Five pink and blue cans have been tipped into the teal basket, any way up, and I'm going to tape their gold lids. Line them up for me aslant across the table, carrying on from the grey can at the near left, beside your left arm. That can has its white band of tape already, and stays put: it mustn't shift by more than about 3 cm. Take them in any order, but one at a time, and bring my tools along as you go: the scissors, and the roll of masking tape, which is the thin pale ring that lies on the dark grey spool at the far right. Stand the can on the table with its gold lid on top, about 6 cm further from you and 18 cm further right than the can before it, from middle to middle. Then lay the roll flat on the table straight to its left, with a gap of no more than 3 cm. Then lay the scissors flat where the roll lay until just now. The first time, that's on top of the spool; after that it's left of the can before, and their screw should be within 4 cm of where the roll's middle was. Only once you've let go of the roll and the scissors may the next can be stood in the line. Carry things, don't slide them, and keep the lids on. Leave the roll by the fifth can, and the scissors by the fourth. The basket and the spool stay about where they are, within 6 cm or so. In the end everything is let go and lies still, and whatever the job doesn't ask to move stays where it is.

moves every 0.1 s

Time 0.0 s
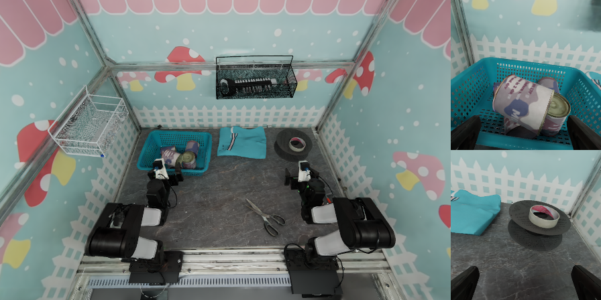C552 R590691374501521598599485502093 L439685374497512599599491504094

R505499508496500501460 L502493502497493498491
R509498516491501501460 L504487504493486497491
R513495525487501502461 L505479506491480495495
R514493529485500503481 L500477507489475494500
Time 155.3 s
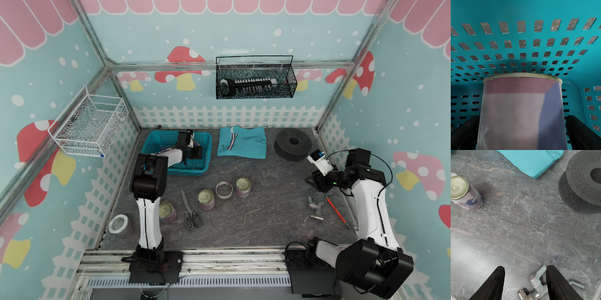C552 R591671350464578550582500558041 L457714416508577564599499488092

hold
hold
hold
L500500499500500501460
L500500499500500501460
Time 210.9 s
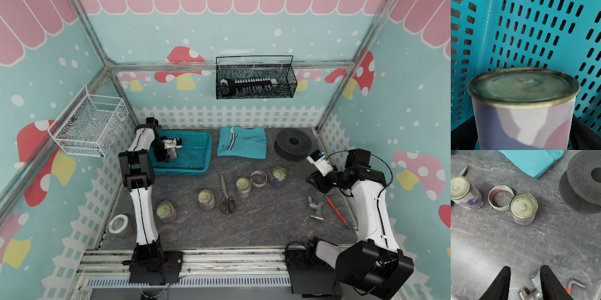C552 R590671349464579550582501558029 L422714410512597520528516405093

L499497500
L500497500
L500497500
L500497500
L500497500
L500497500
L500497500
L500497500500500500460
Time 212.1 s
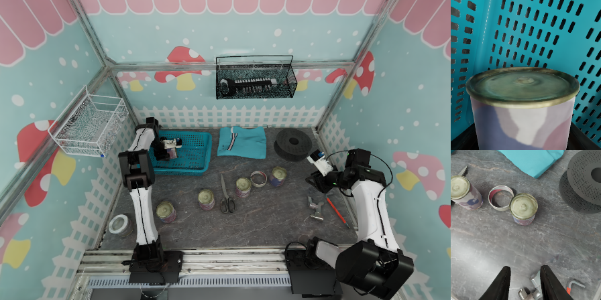C552 R590671349464579550582501558029 L422714410512597520528516405074

L500497501501500500460
L500497501
L500497500
L500497501
L500497501
L500498500
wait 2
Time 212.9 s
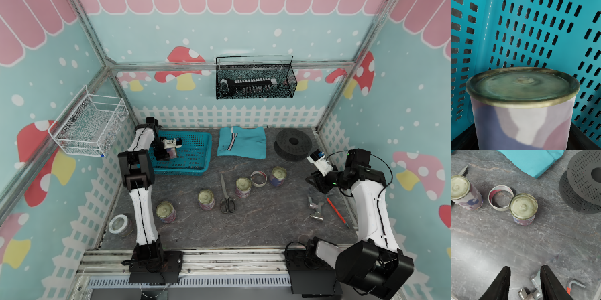C552 R590671349464579550582501558029 L422713410512597520528516405074

hold
hold
hold
hold
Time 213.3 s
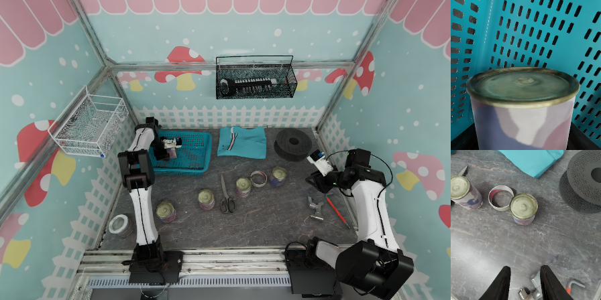C552 R590671349464579550582501558029 L422713410512597521528517405074

hold
hold
R493492503497505503540 L501488500500500499490
R486483506494510506540 L501475500501500498490
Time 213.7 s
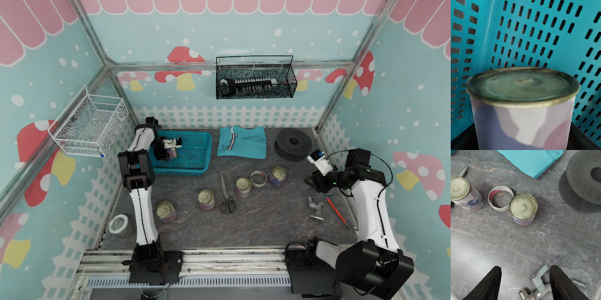C552 R590670350464579550582502557058 L422713410512597521528517405074

R483478508491513508540 L509463499504501495490
R484480507490515509525 L518454498508502491490
R489487504489515509515 L522454496509502490490
R490490502488515509500 L529460493509502488490
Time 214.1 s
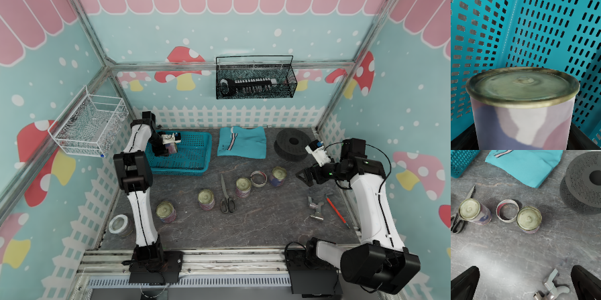C552 R584663353463579549587512547092 L426700409517595528528522407074

R489489502488514508500 L535468494509502487490
R488487503489514508500 L541474494509503486490
R488487503489514508500 L544474496510503486490
R489487503489514508500 L544471498512503485490
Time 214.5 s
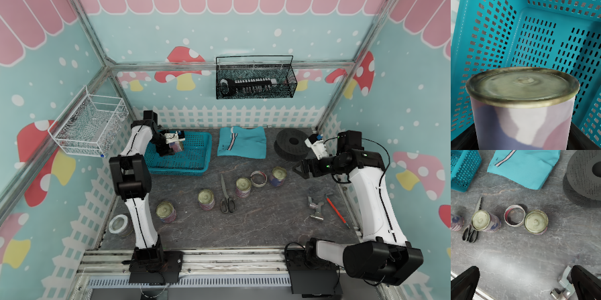C552 R580658355462580547591523536092 L437692404528590534528526408074

R488487503489514507500 L543468499513502485490
R488488504489514507500 L543468500514502485490
R487488503489514507500 L544469501514502485490
R488488504489515507500 L544470501514502485490
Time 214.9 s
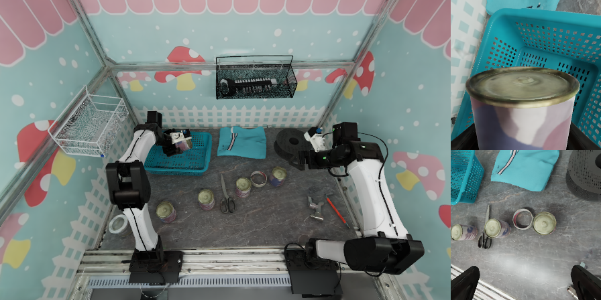C552 R576653357461581544592532523092 L449683401539582542529533410074

R493493502491511505500 L531477505510501488490
R492494502492511505500 L532478504510501488490
R491494502491511505500 L535478503511501488490
R487490505491512506500 L541477498512502487490
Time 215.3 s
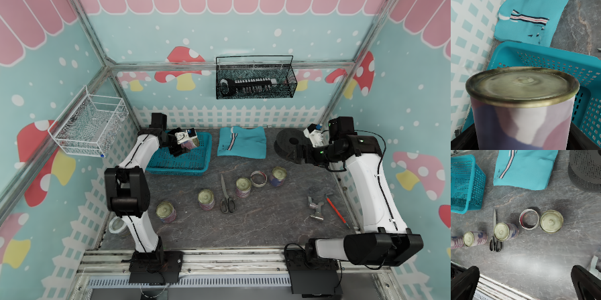C552 R573649358460582542591539512092 L459679399546574548532537413074

R491493504493510504500 L533478502510502489490
R491494504493510504500 L534476505512502488490
R489495504492511505500 L536477504512501488490
R486492507491512506500 L542479499512501487490
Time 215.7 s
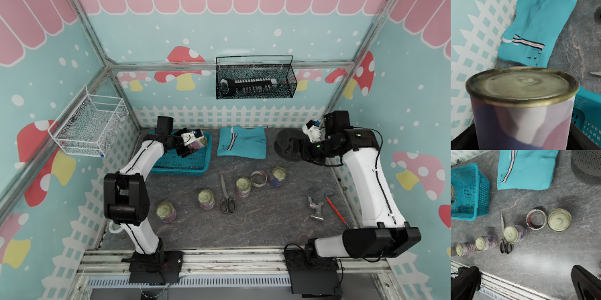C552 R569646360459582540590545502092 L469675397553566553533541415074

R490495505493510504500 L534480502511502489490
R490496505493510504500 L535478504512501488490
R489496505492511505500 L535479504513501487490
R485494508492512506500 L542481501514501486490
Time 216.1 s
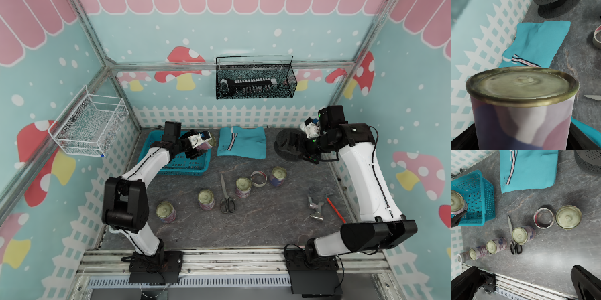C552 R565644362457582538586550491092 L480672394561557556536544417074

R489497506493509504500 L534481503512501489490
R489499506493510504500 L534480505514500489490
R487499506492511504500 L535479505515499488490
R483499509492512505500 L540482502516499487490
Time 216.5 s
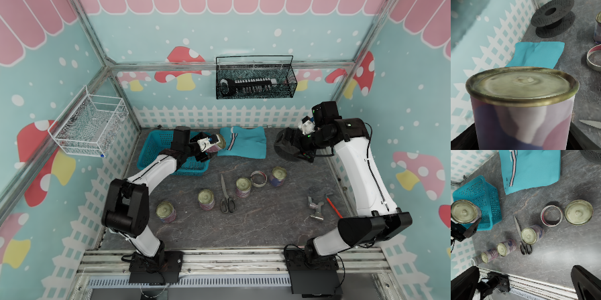C552 R560643364456582537582553480092 L492672391567546558537546420074

R482500510491513506500 L547484500516500486490
R483501511491514506500 L546483502517499485490
R483501512491514506500 L542483505517498485490
R482501512492513506500 L541487506517497484490
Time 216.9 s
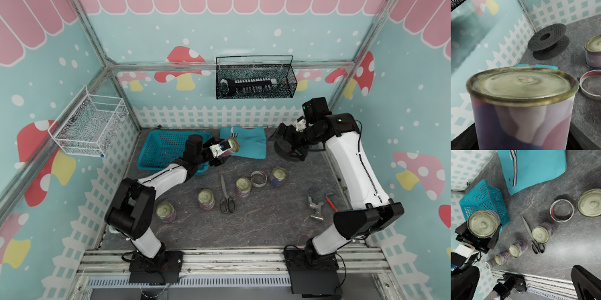C552 R554642367454582534575557467092 L507670387574532560540551424074

R482502512492513506500 L542494506516497485490
R483503512492513506500 L540497504514497485490
R488502511495511504500 L528493506512497488490
R488504512497508503500 L522489507512496488490
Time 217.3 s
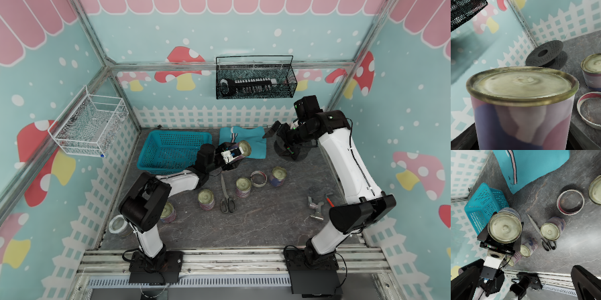C552 R549644369452582531568557454092 L520672384578519560543554427074

R488506512499506502500 L519488507511496489490
R487507513500505501500 L518493506509496490490
R489508513500504500500 L518498504507497492490
R491510512500504500500 L515498504506497493490
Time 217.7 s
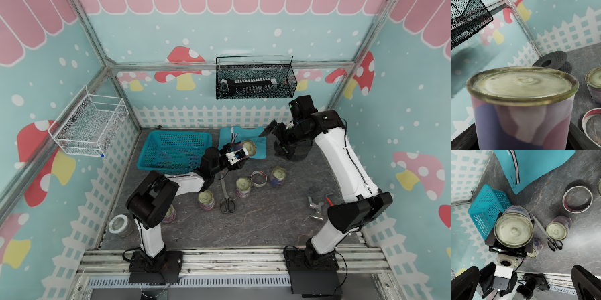C552 R546644370451581532565558451092 L525670384578510562547555431074

R493510511500503499500 L511498505506497494490
R494510510 L510498506506497494490
R494510509 L510498506505498494490
R494511509500502499500 L510499505505498494490
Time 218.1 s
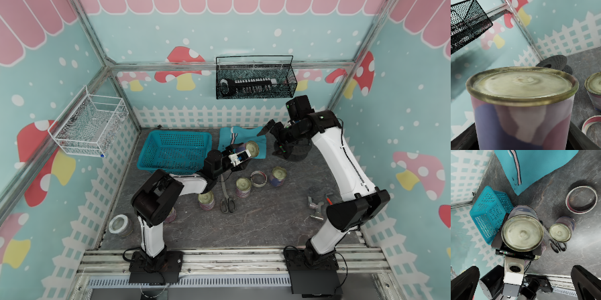C552 R544645372451581533564559450092 L528671383578506562548556433074

R494511508 L510498505505498494490
R495510507 L508496506504498495490
R497509506 L505495506504497496490
R498509506 L503494507503497496490
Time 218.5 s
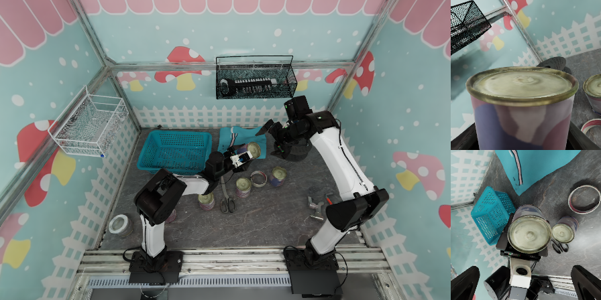C552 R543645373451580533563559450092 L530672383579505562549556433074

R499509505 L503494508504497496490
R499509505 L503495507503498496490
R499509505 L503495507503498496490
R499507504 L503496506503498497490
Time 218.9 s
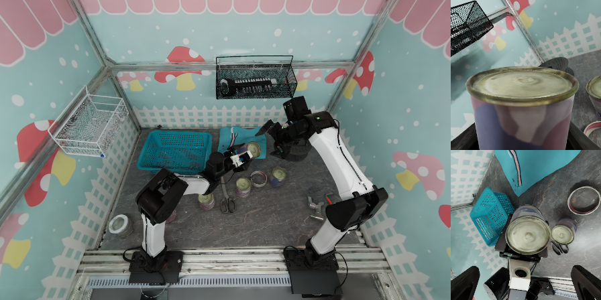C552 R543647373452581533563558449092 L530672384578503563551556434074

R499505503 L502494504503499497490
R500502502 L501494502
R500500500 L500496501
hold
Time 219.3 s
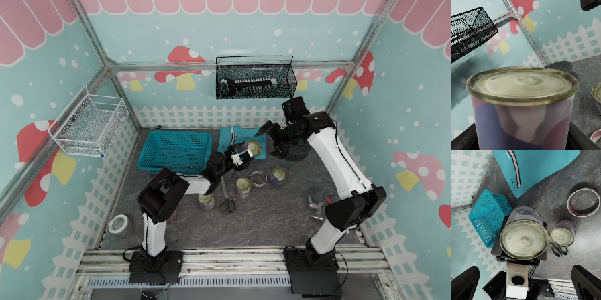C552 R542648374453581534564558449092 L530669385577499563553556436074

L500502501
L500503501
L500503501
L500502500
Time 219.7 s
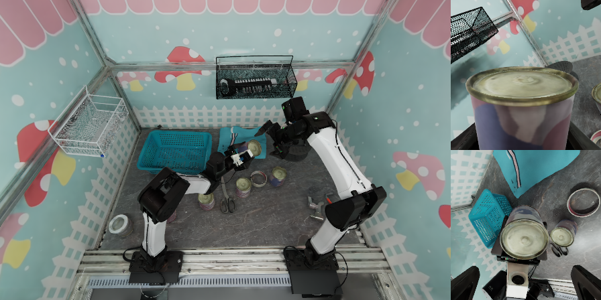C552 R542648374453581534564558449092 L531670385577499563553556436074

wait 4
L500502500
R495506502500501499500
R489512505
R487515507501502499500
R489514510
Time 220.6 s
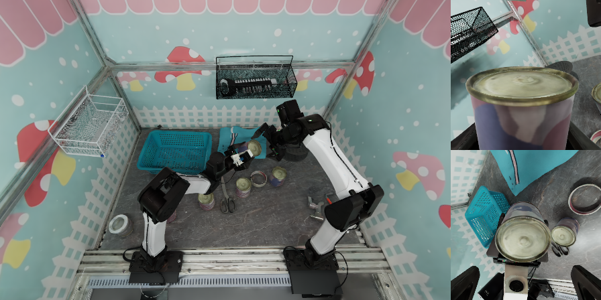C552 R539652374453582532564557448092 L531670385577499563553556436074

R492513512502502499500
R493512513503502500500
R492513514
R492516513
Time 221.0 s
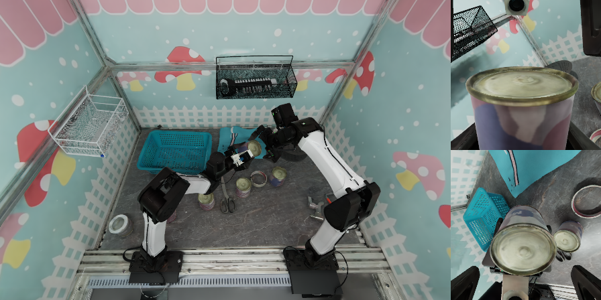C552 R537656375454582533564557448092 L531670385577500563552556436074

R492513513
R492512512
R494510511
R496507509
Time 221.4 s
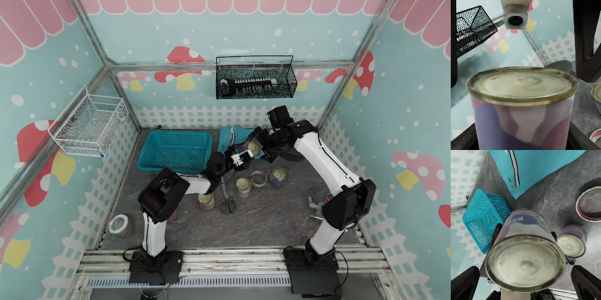C552 R534659377453582534564557448092 L531670385577500563552556436074

R497507508
R496508508
R495510508
R495511508
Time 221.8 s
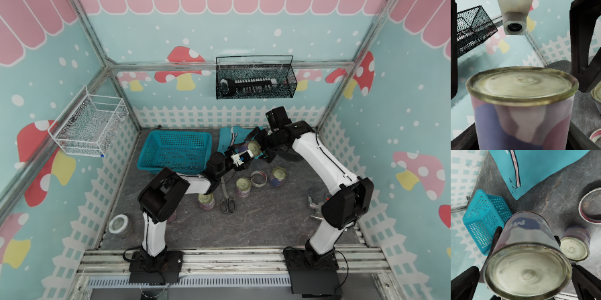C552 R533661378453582534563558449092 L531670385577500563552556436074

R497508507
R499505506
R500503505
R500503504
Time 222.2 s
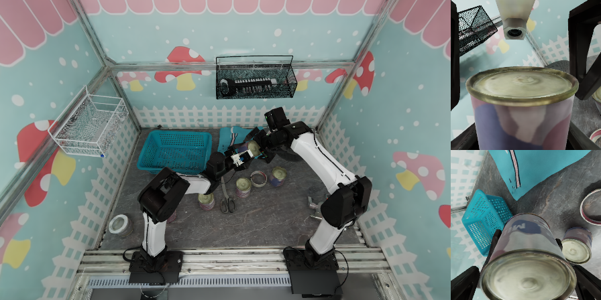C552 R533662379453581534563558449092 L531670385577500563552556436074

R500503504
R500503504
R500503503
R500502502
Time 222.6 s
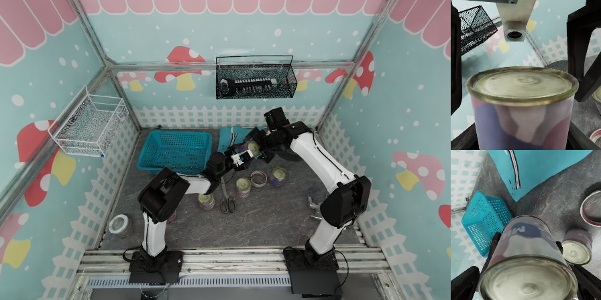C552 R533663380454582535563558449092 L531670385577500563552556436074

hold
hold
hold
hold
R500500500500500500460
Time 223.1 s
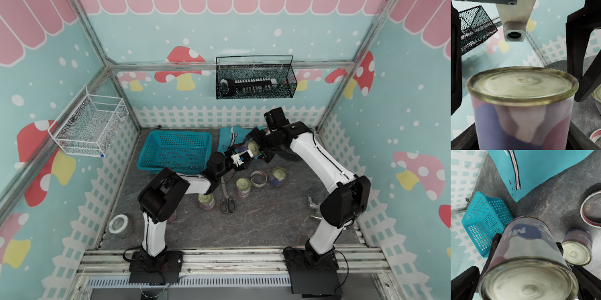C552 R533663380454582535563558448083 L530670385577500564553556436074

R500500500500500500460
R500500500500500500460
R500499500500500500460
R499499500500500500460
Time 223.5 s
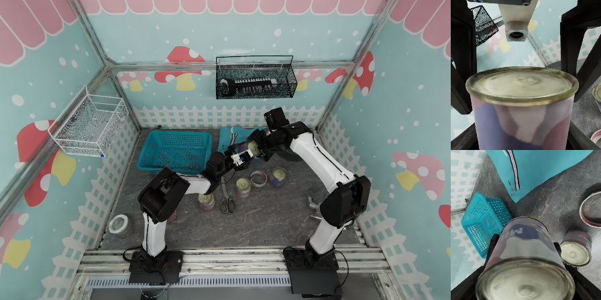C552 R533663380454582535564557448074 L530670385577500564553556437074

R499499500500500500460
hold
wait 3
L500501500499500501520
L500500500500500501520
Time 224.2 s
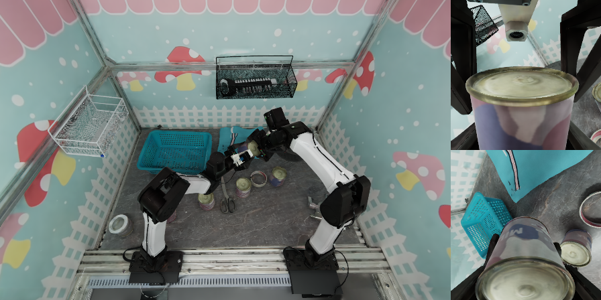C552 R533663380455582535564557448074 L530670385577500564553556436084

L500500500500500501518
R501497500
R502495500
R502495500
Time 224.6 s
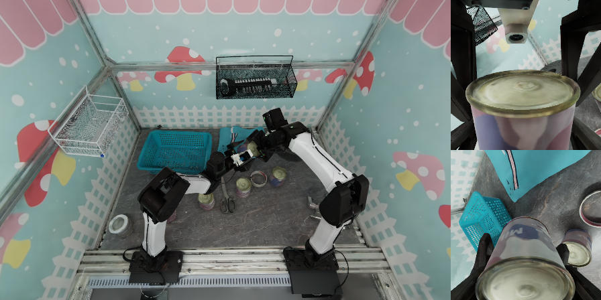C552 R532664380455582534564557448074 L530670385577500564553556436093

R502495500
R502495501
R502495501 L494498495
R502496501 L489498491
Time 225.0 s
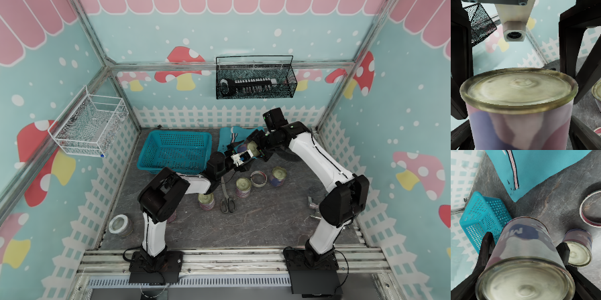C552 R532664380455582534564557448074 L530671385577501564552556436093

R501497500 L480499482498498499500
R501498500 L472497476497497499500
R511500501501498499490 L464494475493492497500
R522502502502497498490 L459492477489488496500
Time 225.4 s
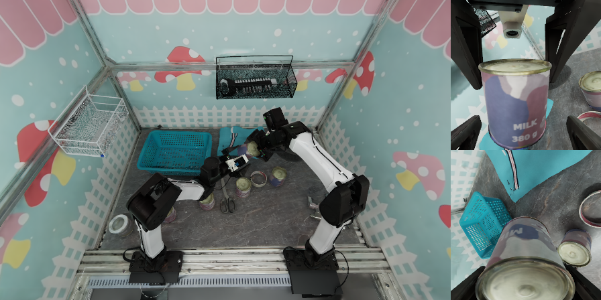C552 R534664381455582535564557448074 L523671377576504565553554435093

R524503502502496498490 L463497484488487496500
R530506500502494497490 L463503488486486497500
R534509497501491495490 L462510491484486498500
R537512496501490494490 L459515491482485499500
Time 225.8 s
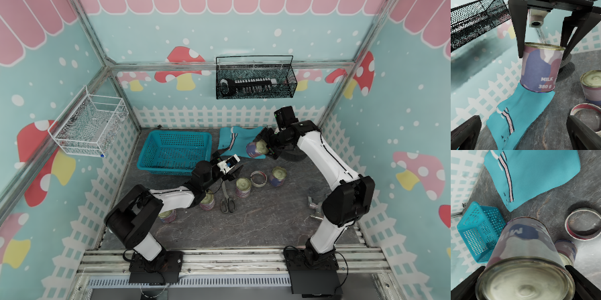C552 R544664384458583537567556451074 L513668372569509572561546436093

R541513496500490493490 L457513493482485499500
R540514495499489492490 L455513496482484499500
R540513494498488492490 L454515496481484499500
R526511494498490494490 L465518497484488500500
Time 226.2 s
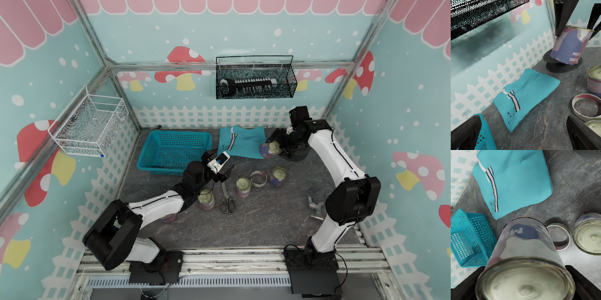C552 R559667385463586535574550455074 L502666371559516579570537439093

R526512495497490494490 L465520496484488500500
R529513498496489493490 L463521496483487500500
R537515501495489491490 L457519494482486500500
R530516501495492493490 L466515495486488499500
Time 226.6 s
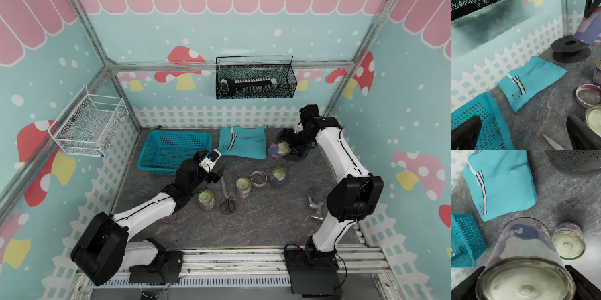C552 R570667386467588533580545460074 L493667370551526582577530443093

R530519498493491493490 L466516495486489500500
R532519497493491492490 L465518495484488500500
R539519500493490490490 L458516495483486499500
R531518499493493492490 L468510495488489499500
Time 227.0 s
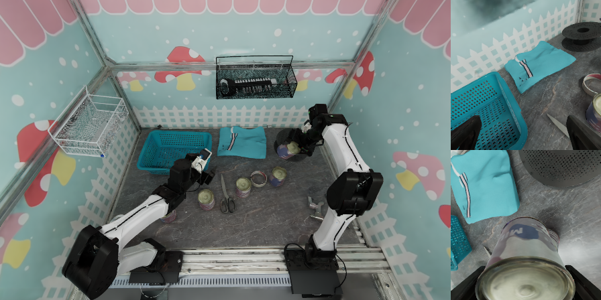C552 R581670387473592529586537464074 L483670368542536583582523448093

R532519497492492492490 L469506495488489498500
R533519497492491492490 L468505496487489498500
R540519498492491490490 L461503496486486498500
R532518497492493492490 L471501496489490498500
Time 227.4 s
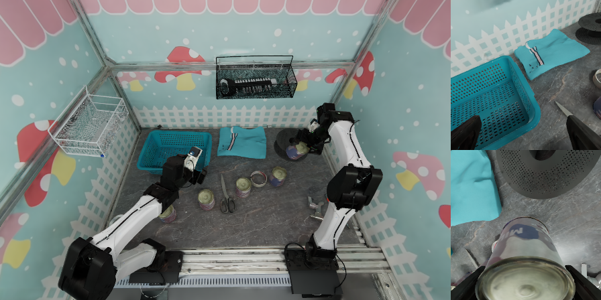C552 R592672388480595525590528467074 L473670368533545583588518455093

R532519496492493492490 L472504493488490498500
R533520497491492492490 L470507492487490498500
R539522498491491491490 L463506492486488497500
R531521497492493493490 L472503493489491497500
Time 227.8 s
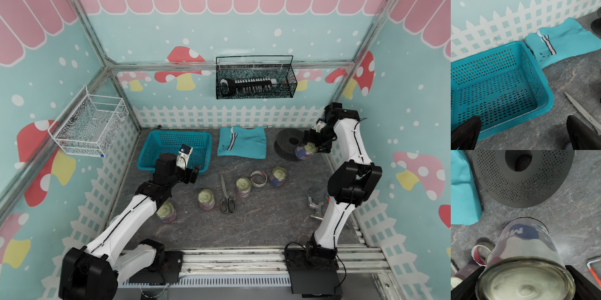C552 R603674390487597522594519471074 L463670367525553581592513463093

R530527495489493494490 L473503493489491497500
R528531496488492494490 L472504492487490497500
R532537498487491493490 L465504492486488497500
R525548495485491493490 L462503491485487497500
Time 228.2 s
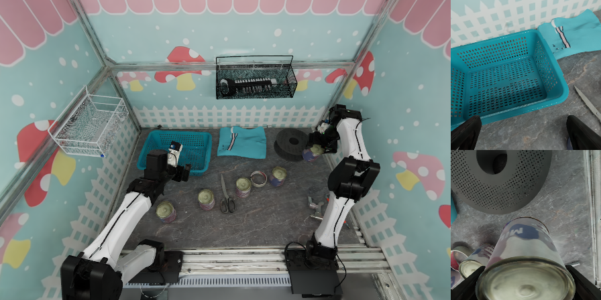C552 R613681391494599515597510476074 L454669366518561577596508472093

R516553493485492493490 L464507490484488497500
R506552493486492494490 L467510489484489498500
R501546493488494496490 L476511490486492498500
R498543495490495498490 L480510490488493498500
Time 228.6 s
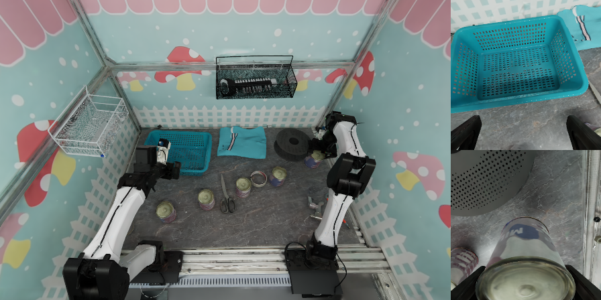C552 R617691390499600506598502480074 L443670364510570571598504482093

R497539495492496500490 L482508491490494498500
R497537495493497500490 L482506493491494498500
R496535494493498501490 L484505494493495498500
R496532494494498501490 L488504495494496498500
